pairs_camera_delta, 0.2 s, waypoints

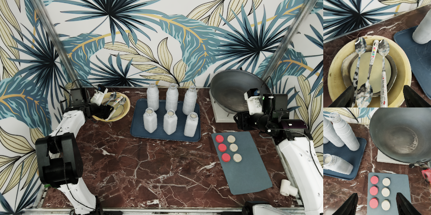R 329 39 753, -10 -9 99, 99 -11 9, 58. L -283 -7 940, 30 -14 94, 90 36 -23, 74. Camera 884, 1 -61 -79

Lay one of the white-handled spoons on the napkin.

R: position x=-2 y=-20 z=-10 rotation rx=+4.6 ry=-0.4 rz=+1.0 grip=+1 | L: position x=+7 y=+14 z=+4 rotation rx=-3.2 ry=+0.7 rz=+0.1 grip=+1
